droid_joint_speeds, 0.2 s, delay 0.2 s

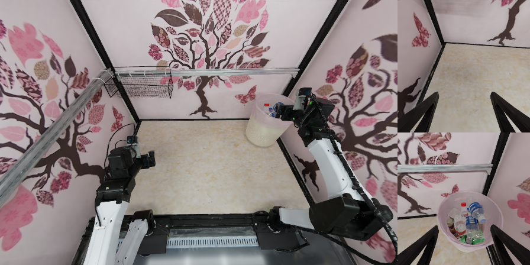R joints -13 80 80 -15 -6 -3, 443 -389 389, 96 -12 -26, -12 -99 2, 88. L joints 5 43 48 -38 1 0, 269 325 260, 84 7 -54, 8 -100 0, 89. Camera -55 59 799, 64 -1 -77, -2 -100 0

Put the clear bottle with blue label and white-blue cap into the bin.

[0.37, -0.29, -0.07, -0.13, 0.08, 0.00, 0.00, 0.00, 0.00, 0.00, 0.00, 0.00, 0.00, 0.00]
